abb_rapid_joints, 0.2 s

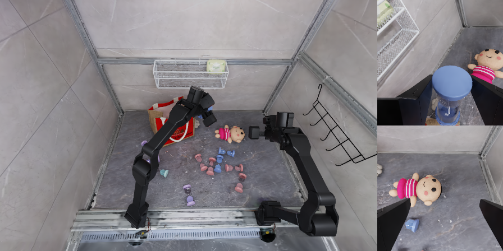R joints -1 71 73 -45 1 0, 353 -314 271, 74 -3 -67, -2 -100 1, 86. L joints -35 115 125 -39 5 30, 459 -37 330, 66 -57 -49, -75 -52 -40, 40. Camera -122 81 885, 63 -2 -77, -1 -100 2
T_ROB_R: MoveAbsJ [-0.8,70.6,73.2,-44.8,1.1,-0.3], vmax, fine, tool0;
T_ROB_R: g_MoveTo 85.9;
T_ROB_L: MoveAbsJ [-35.3,115.4,125.1,-39.5,4.6,30.5], vmax, fine, tool0;
T_ROB_L: g_MoveTo 40.0;

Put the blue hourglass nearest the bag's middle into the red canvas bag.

T_ROB_L: MoveAbsJ [-30.4,113.3,124.4,-34.4,3.9,26.5], vmax, fine, tool0;
T_ROB_L: g_MoveTo 33.5;
